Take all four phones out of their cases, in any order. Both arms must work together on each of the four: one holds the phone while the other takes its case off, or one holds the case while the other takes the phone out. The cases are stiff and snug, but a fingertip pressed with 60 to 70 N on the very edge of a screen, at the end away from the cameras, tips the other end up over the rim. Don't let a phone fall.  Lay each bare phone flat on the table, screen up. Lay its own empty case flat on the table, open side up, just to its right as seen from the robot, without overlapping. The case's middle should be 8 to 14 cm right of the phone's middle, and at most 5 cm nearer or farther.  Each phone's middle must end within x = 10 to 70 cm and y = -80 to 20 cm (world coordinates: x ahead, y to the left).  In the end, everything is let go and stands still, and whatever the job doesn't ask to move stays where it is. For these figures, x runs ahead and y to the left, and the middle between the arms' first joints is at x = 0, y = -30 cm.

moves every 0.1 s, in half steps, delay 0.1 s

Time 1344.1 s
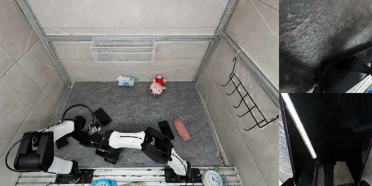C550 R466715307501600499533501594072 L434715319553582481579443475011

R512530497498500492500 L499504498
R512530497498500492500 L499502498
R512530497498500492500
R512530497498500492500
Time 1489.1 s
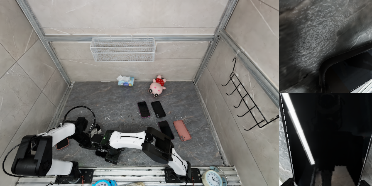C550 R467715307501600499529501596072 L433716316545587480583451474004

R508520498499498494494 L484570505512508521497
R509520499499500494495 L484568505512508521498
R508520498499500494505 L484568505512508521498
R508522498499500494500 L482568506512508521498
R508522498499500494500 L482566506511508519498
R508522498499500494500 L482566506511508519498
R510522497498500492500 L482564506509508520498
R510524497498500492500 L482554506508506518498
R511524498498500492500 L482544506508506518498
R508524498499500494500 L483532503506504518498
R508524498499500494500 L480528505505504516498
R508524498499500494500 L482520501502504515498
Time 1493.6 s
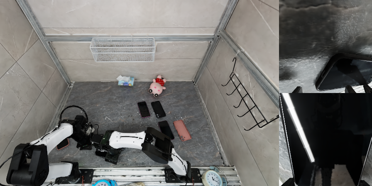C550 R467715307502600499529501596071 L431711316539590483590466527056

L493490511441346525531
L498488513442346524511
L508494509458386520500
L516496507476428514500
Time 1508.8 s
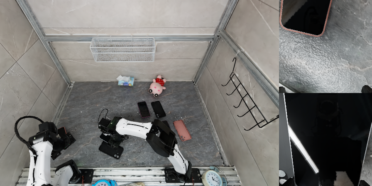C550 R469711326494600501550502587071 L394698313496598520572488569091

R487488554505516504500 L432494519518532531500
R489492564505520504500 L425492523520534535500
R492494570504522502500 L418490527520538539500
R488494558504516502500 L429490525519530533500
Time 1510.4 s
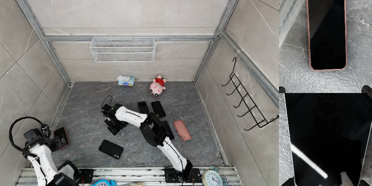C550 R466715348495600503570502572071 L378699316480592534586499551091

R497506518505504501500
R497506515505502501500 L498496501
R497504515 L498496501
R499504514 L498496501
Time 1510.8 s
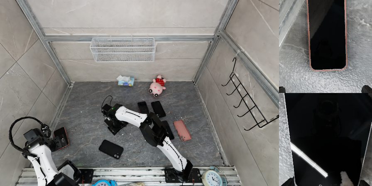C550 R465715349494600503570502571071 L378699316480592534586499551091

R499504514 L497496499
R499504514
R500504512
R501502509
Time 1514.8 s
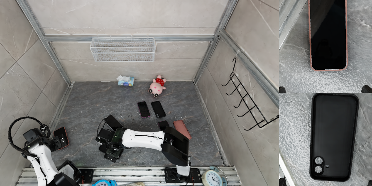C550 R464702310474596508536501593090 L378699316480592535585499552091

R483466487506492515500
R483468491505494513500
R485470497505496513500
R485470497505496513500
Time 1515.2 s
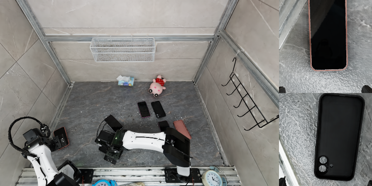C550 R464702309473596509534501594090 L378699316480592535585499552091

R486472496504496511500
R486470496504496511500
R487474498504496511500
R490482499502496508500
R496494500
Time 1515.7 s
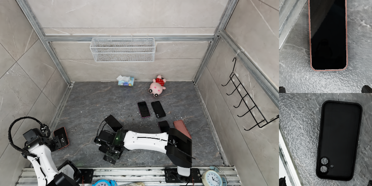C550 R463698309469595510533501594090 L378699316480592535585499552091

hold
R500504500
R500504500
hold
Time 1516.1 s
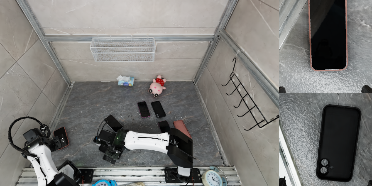C550 R462698309468594510532501595090 L378699316480592535585499552091

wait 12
R492528514500506500500 L500526512
R484550528500510500500 L500550523
R481560534500512500500 L499560526
R483562535500514500500 L495568524
R482550529499512503500 L487556521500492504500
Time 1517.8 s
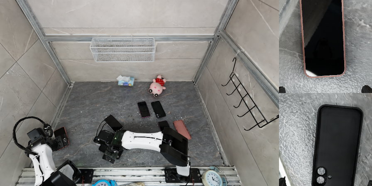C550 R460706312471595510535501594090 L379705319483592534587498550091

R481540523501510506500 L483546522502492508500
R483532519501508506500 L487538517501494506500
R488528516500508504500 L485532514501494506500
R489524513502506503500 L487530510501494506500
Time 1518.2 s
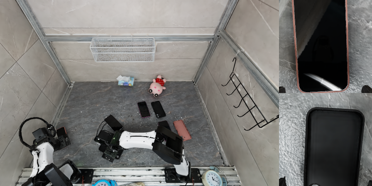C550 R458712314470595511537501593090 L377711322482592534586498551091

R493522511501506502500 L492530507500494504500
R493522509 L495530503
R496522509 L495528503
R496522509 L495528503
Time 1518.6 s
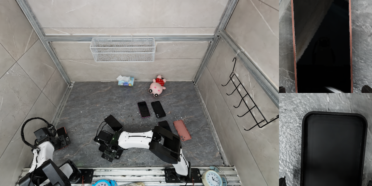C550 R457715315469595511537501593090 L376714323480592535586499551091

R496518509 L497528502
R498514508 L499522498
R501510506 L501518495
R502506508 L501516495
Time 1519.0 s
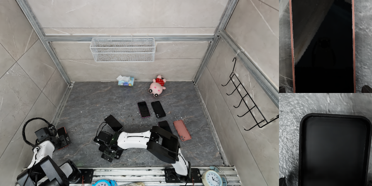C550 R456716315469594511537501593090 L375715324480591535586499552091

R504506507 L503516494
R504506507 L505516493
R504506507 L506518490
R503504505 L504514491
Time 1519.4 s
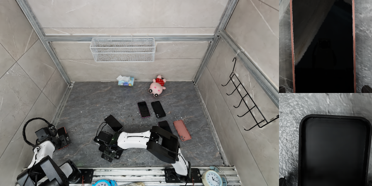C550 R456717315469594512538501593090 L375716324480592535585499552091

R503504505 L500508496
R502502503
hold
hold
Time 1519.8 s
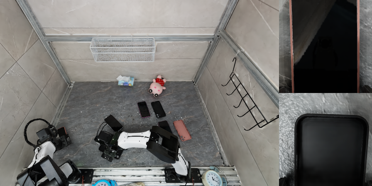C550 R456717316469594512539501592090 L375717324479592534585500553091

hold
hold
R500500500500500500469 L502500499499502498464
R500500500500500500469 L502500499499502498464
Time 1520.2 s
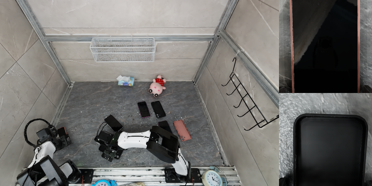C550 R456717316469594513539501592084 L375717323479592534585500553083

R499500498500500500483 L502500499500502500481
R499500498500500500487 L502500499500500500483
R499500498500500500487 L502500499500500500483
R499500498500500500487 L502500499500500500483
R502474503 L506472499497506499490
R505448509 L512444497496512500490
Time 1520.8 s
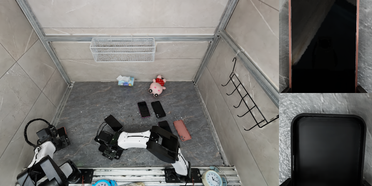C550 R456717316469594513540501592074 L375717323479592534585500553074

R515434526500506500490 L522430499491520501490
R524422544499508503490 L522420506491528505490
R533428564500512504490 L524440509490532506490
R537436576501514506490 L527464503487534505490
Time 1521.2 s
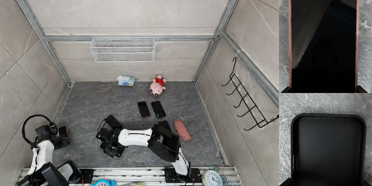C550 R459714321473595513544500590074 L379709323483593531589502545074

R534448570501512506490 L526478501487534505490
R533456569501510506490 L524480502490534506490
R532458567502508508490 L521476508492534507490
R530458568502508508490 L519474512495534507490
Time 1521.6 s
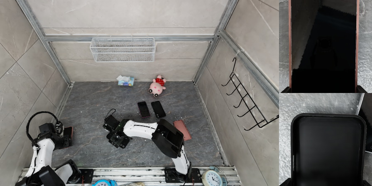C550 R467713334475596516554500584074 L385709321488596525596504529074

R531458570502508508490 L520474514497536506490
R532458571502508508490 L520476514497536506490
R530458571503508510490 L520476514496536505490
R529460573503508510490 L521476513496536505490
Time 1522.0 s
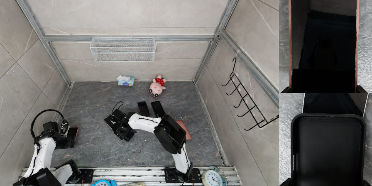C550 R474712346477596518561500579074 L390708321492597522599506511074

R527464574503508510490 L522476515495538503490
R524466572504508507490 L524478514495536503490
R524478569503508505490 L530478512495542503490
R528494567500508504490 L535480512494546501490
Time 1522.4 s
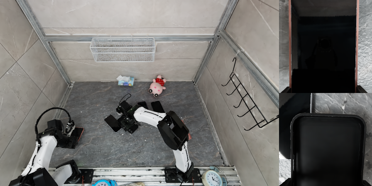C550 R481709359476595522569500573074 L394708322496598518599506492074

R519514544 L538480510495550499490
R506522526 L541480511495552499490
R489522509500494504490 L544480509495554496490
R481524499501492506490 L550480510496556493490
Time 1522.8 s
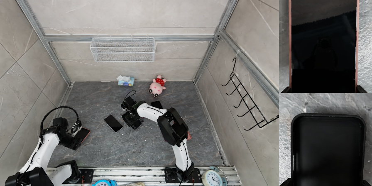C550 R486713367479595523573500568074 L401708322500599513593505464074

R485524497501492506490 L551480507497556490490
R485522495500494504490 L552482506496556489490
R486510496500494504490 L555484503497556488490
R485502497500494504490 L557484499496556486490
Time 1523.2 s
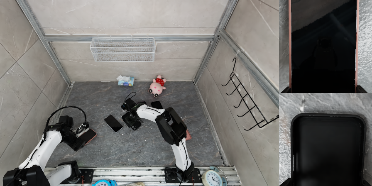C550 R486717367478595524573500568074 L407707322505600508580501440074

R487502494499494503490 L558484496498556485490
R487502494499494503490 L559484493497556483490
R488502495499494503490 L559484493499556482490
R487502494499494503490 L559484493501556481490
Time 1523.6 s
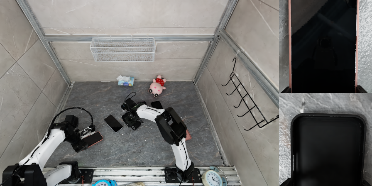C550 R486717367478595524573500568074 L413708321510599504563497422074

R489502493499494503490 L561484494500556479490
R490502494499494503490 L563484493500556479490
R490500494 L562484491500556477490
R491502496 L564482490502554476490
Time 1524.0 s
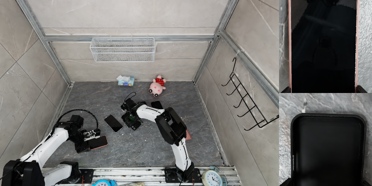C550 R486717367477594524572500570074 L420708320516599499539493408074

R491502496 L565482492503554473490
R494502497 L567482491503554473490
R495502496 L568482493504554472490
R496502498 L567480496506554471490
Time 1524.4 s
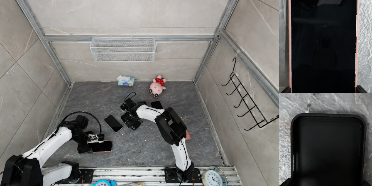C550 R485717367476594523571500571074 L428709318522597494513491401074

R498502497 L569480495507554468490
L569480495507554468490
L564486495507548468490
L560490495505544469490
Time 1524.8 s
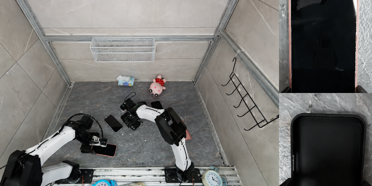C550 R485717367476594523571500571074 L435709317528595490486494401074

L546502496504530475490
L535512496501520478490
L525514492499510482490
L522514490496506486490
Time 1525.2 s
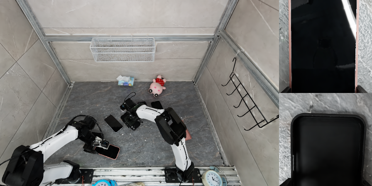C550 R484717367476594523571501571074 L439712318533594489471499404074

L520510491495504487490
L520510491495504487490
L519510489493504488490
L518510487493504488490
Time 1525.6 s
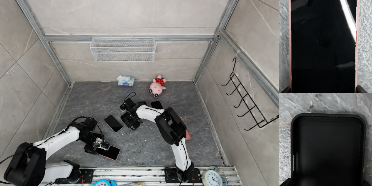C550 R484717367476594523571501571074 L440715318533594490470500404074

L518510487493504488490
L514510485494502490490
L510506485493502492490
L508502486494502494490
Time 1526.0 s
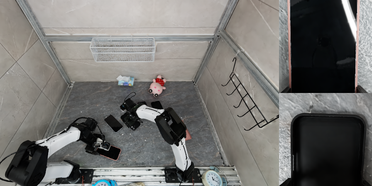C550 R484717367476594523571501571074 L441717318536593489470500405074

L506502487493502495490
L506502487493502495490
L506502487493502495490
L505500488494502497490
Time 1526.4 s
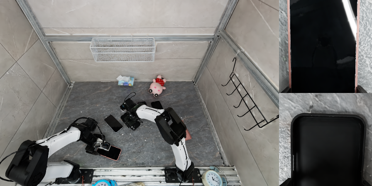C550 R484717367476594523571501571074 L441717318536593489470500405074

L505500488494502497490
L505500488494502497490
R499500498 L503500494497502499490
R497498499501500502490 L500500500500500500490
R497498499501500502514 L500500500500500500519
R497498499501500502513 L500500500500500500519
R498498501501500502510 L500500500500500500515
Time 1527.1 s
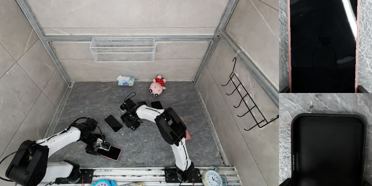C550 R484717366475594522570502571085 L441717318536593489470501405091

R502494508
R503494510
R503494510 L498500497
R503494510 L498480497
R502494508 L498462497
R501494506 L499446498498498501500
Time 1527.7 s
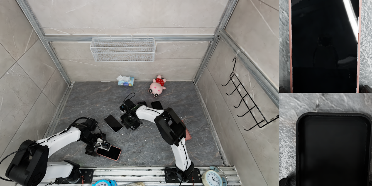C550 R483717366475594522570502571085 L441716317536593488470500405091

R501496506 L501434506500496500500
R501494506 L499444505493482500500
R501494506 L493458500484470500500
R501496506 L491472496478458501500
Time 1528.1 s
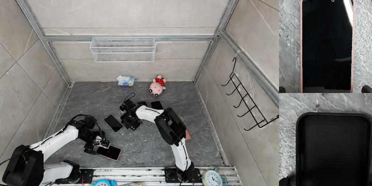C550 R483717366475594522570502571085 L441709318537592489473499404091

R501496506 L492476502475450501500
R501476506 L492480507474446499460
R500458504 L494484510474444499460
R497442495501498497500 L494490510472444500460
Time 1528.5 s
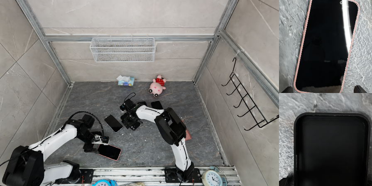C550 R484717366475594522571502571085 L439708318538592487493488401063

R493428488501496497500 L494492510472444500461
R484430461500490493500 L494492510474448499470
R479436433500484488500 L494490510477452500489
R476444419500480488500 L498490508478458499500
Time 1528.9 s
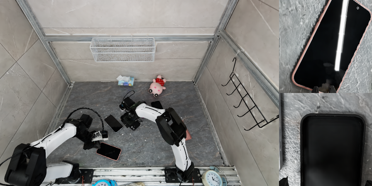C550 R483713364477595520570502572085 L438709318540590485517476404014

R475454413499480487500 L498492508481462499500
R481460416499480487500 L498492508481462499500
R483466415500482484500 L496492509481462499500
R489466437502486487500 L497492506484470500500
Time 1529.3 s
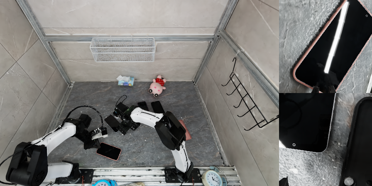C550 R478711348482598513559500581085 L437710318543589484535467412014

R486464436500486488500 L497492506484470500500
R486464436500486488500 L497492506483470498500
R482464425500484488500 L495494507481466499500
R488470435500486488500 L497494506484472500500
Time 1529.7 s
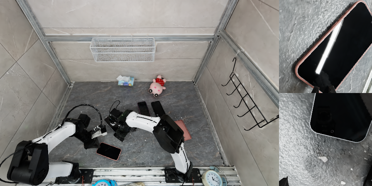C550 R474710337487599509551499586085 L436710319545588483546461420014

R489474430497486488500 L497492506484472500500
R489476430497486488500 L497492506483470498500
R481478416495482487500 L496494509481466499500
R477482425495480491500 L497494511486472499500
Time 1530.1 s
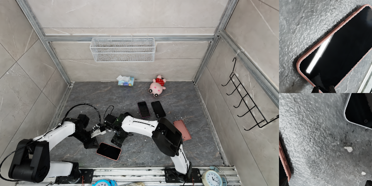C550 R474708329494600507549497587085 L435710317546587480555455430014

R468488417493474492500 L500494516486468499500
R478500427492478491500 L498494517486466499500
R493508441492484486500 L496494516484466500500
R504508463495490487500 L496494514488474500500
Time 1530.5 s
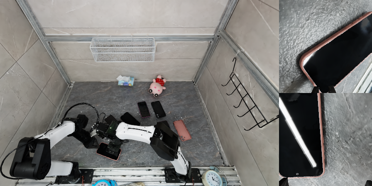C550 R468708317494600503538499593085 L435711318548585480565450442014

R503508470497492490500 L496498514487472501500
R502508471498492492500 L496500514485470502500
R501512469498492492500 L496502514482468501500
R501512474498492492500 L497500511487474501500
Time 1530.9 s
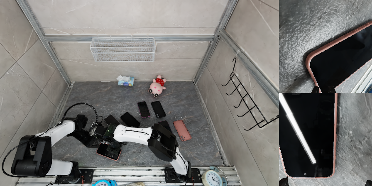C550 R467709315496600502536500593085 L435712318549585480570448452014

R503512477498494492500 L497502511488476500500
R502510480498494492500 L497504511488478500500
R501510478499494494500 L496510509487476501500
R500512477499494494500 L495512507487476501500
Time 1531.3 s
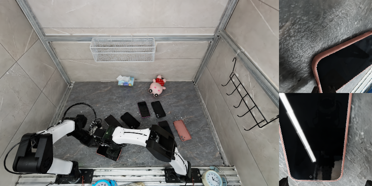C550 R467711312498600501534500594085 L434713319550584479575446462014

R499510475497494495500 L494512506487476501500
R501508481499496494500 L497508502488482500500
R504506486499496494500 L498502501493486500500
R504504491 L498498501496492500500
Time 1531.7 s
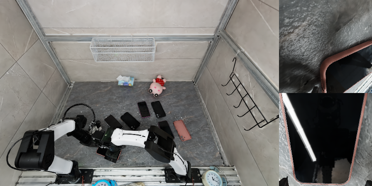C550 R466712310499600500532501595085 L434715320551583479578445471014

R504500491 L498498501497492499500
R504500491 L498496501497494499500
R504500491 L498496501497494499500
R504500491 L499498498
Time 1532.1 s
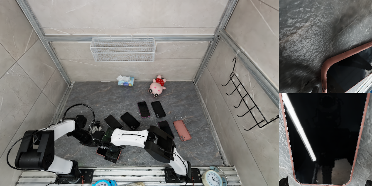C550 R466713310499600500532501595085 L434715320552583480579444473014

R502498496
R502498499
R503498501
R503500501
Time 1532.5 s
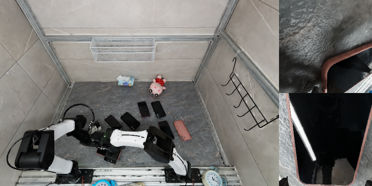C550 R466713309499600500531501595085 L434715320552583480579444475014

hold
hold
hold
hold
R500502500500502500489 L502500499
